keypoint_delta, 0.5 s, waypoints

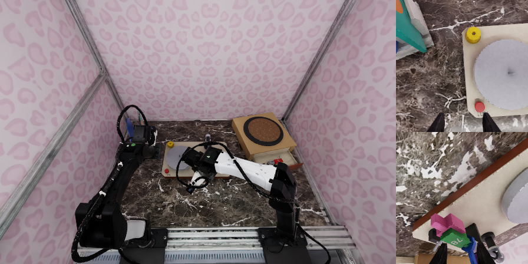R 21 745 368, -2 94 33, -79 -22 58, 30. L -222 692 458, 5 84 53, 100 -1 -8, 39. Camera 888, -1 76 65, 100 1 0

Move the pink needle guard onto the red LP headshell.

R518501490516492518506509478 L500500500496500501505500500
